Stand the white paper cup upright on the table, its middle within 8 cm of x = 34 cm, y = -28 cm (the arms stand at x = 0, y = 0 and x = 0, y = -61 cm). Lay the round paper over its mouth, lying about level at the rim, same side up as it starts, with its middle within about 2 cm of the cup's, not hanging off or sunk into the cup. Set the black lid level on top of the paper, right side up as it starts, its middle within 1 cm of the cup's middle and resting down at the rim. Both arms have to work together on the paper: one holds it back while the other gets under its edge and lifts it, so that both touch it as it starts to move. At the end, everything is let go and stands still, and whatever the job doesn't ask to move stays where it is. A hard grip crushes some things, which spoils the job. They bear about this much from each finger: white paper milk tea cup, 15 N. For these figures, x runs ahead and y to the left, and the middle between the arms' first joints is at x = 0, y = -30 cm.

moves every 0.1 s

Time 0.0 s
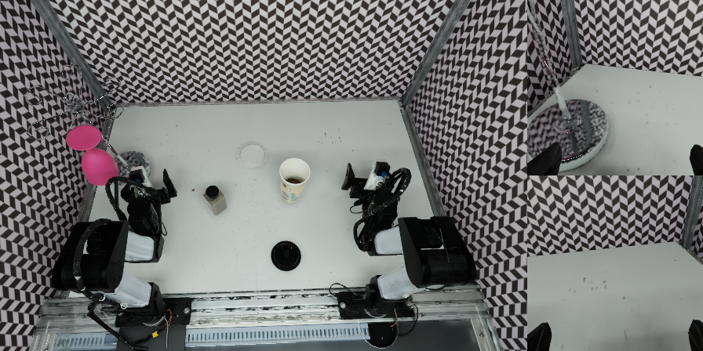C561 R579700374505510599600505495095 L414701366477516596597500523095

R489497490495496499500
R477493481490491497500
R478492481490491497500
R474500477485489496500
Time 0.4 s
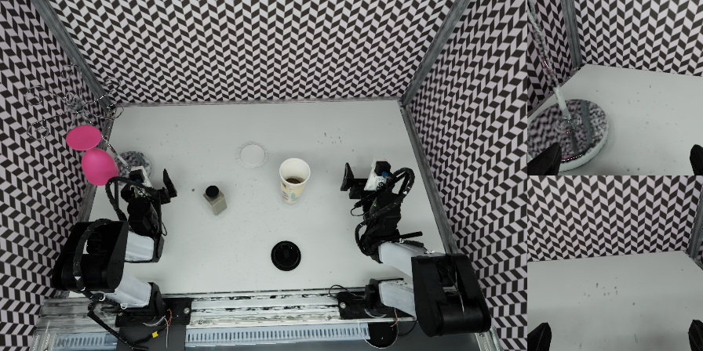C561 R574693370499510600600504500095 L414702366477516596597500523095

R471518475477488494500
R474517479480489495500
R472507479481488494500
R471507478479488493500
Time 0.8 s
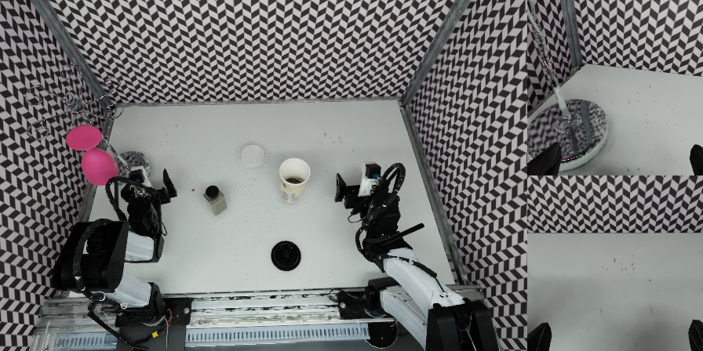C561 R567694364490524597600501510095 L414702366477516596597500523095

R475504481483490494500
R473500483483489494500
R471504484480488493500
R461498486479485493500
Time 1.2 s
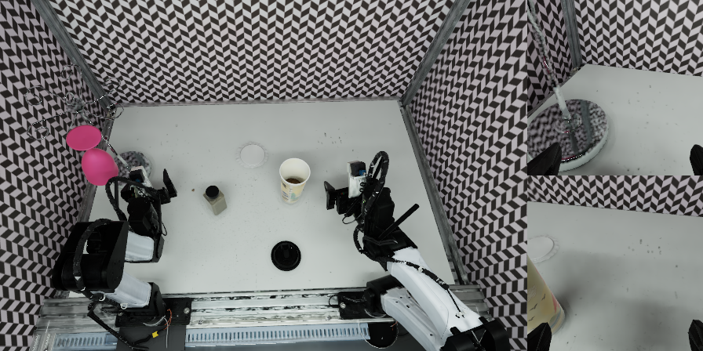C561 R555693359478542588597499525095 L414702366477516596597500523095

R459493489480485493500
R461495493480486493500
R467498494482488493500
R474498494485490494500
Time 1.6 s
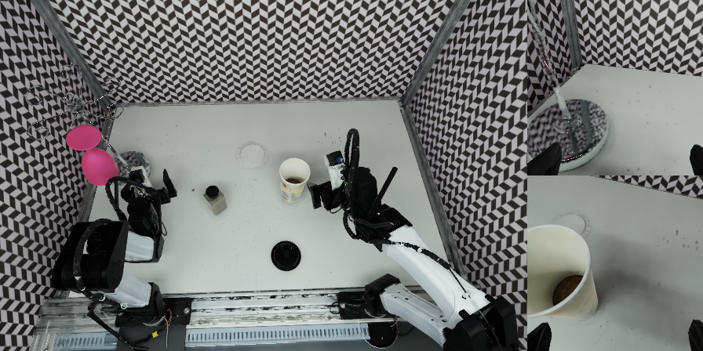C561 R542691358469558575592498539095 L414702366477516596597500523095

R484499493490493496500
R486497494492494497500
R486496495493494498500
R483493498494494498500
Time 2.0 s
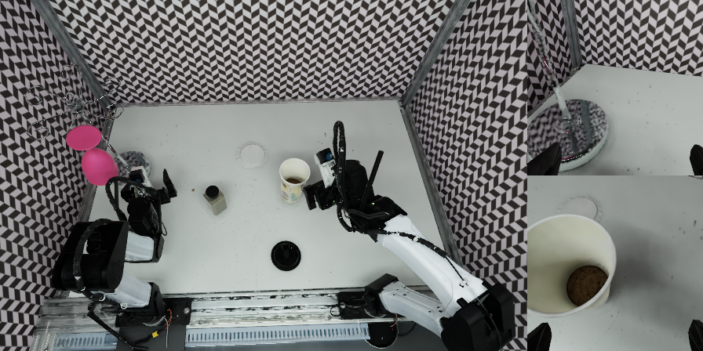C561 R538692357468566568590498544095 L414702366477516596597500523095

R485491499495494499500
R487492498496495499500
R488492498497495499500
R487492498497495499500
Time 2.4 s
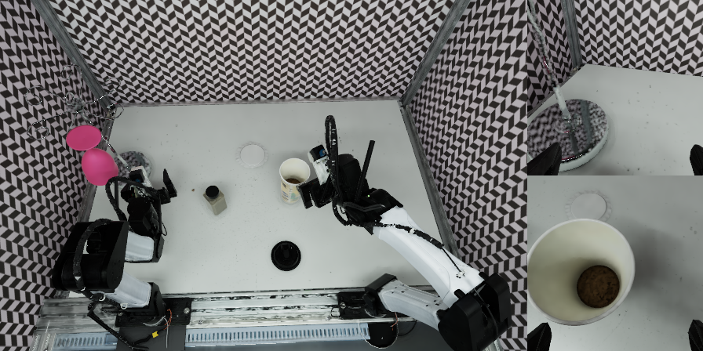C561 R534691357466570563588499548095 L414702366477516596597500523095

R487492498497495499500
R490492499498496500500
R493493498499497500500
R495494498
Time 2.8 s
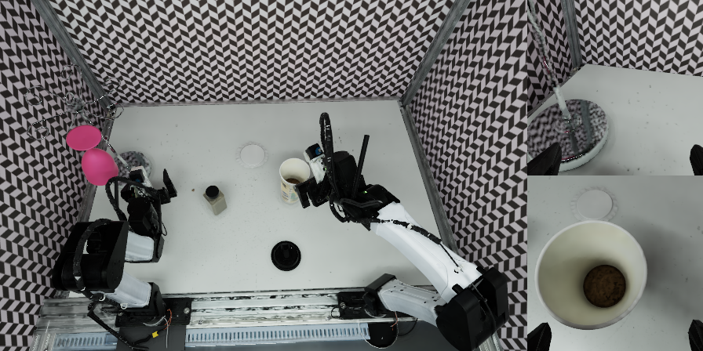C561 R532691357466571561587500549095 L414702366477516596597500523095

R496493499
R495493500
R495492500
R496493500
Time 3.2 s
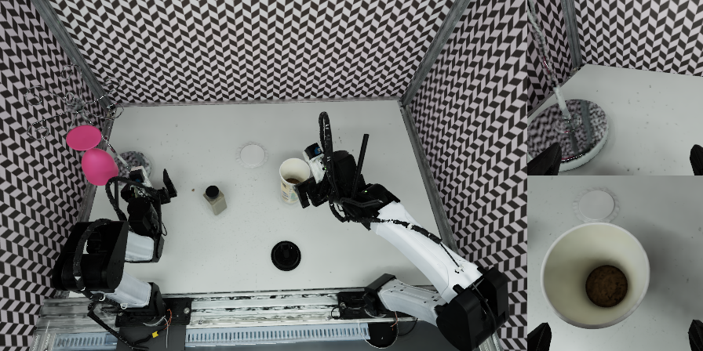C561 R531690357465571561586500550095 L414702366477516596597500523095

R498496500
hold
hold
hold
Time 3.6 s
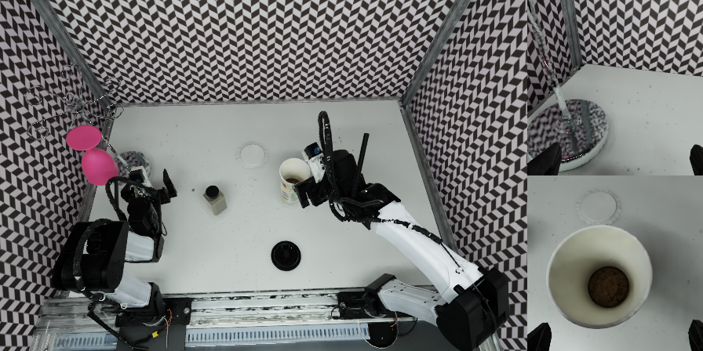C561 R531690356464571560586500551095 L414702366477516596597500523095

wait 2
R492506500500498500500
R485512498500495500500
R481519505500496500500
R484522512
R488524516
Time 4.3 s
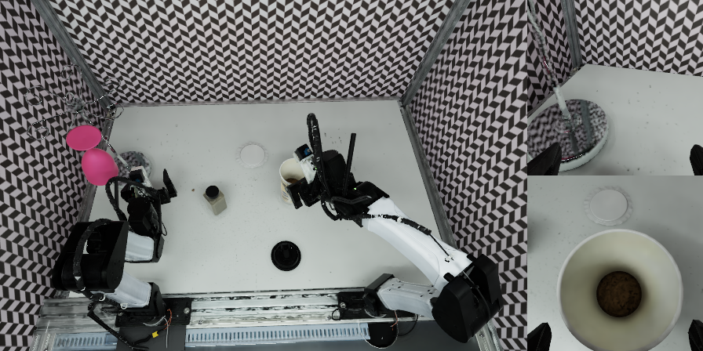C561 R526694358462572558584500555095 L414702366477516596597500523095

R492522514
R495515510
R496512508
R496512507
